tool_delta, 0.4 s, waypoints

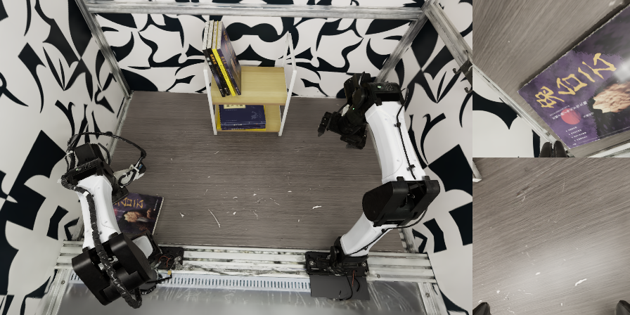R 329 666 461, -4 98 17, 91 10 -40, 90. L -383 778 320, -19 96 21, 62 28 -73, 0. Camera 904, 1 86 50, 100 -2 0

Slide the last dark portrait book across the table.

R500500500500500500501 L396525540510494482500
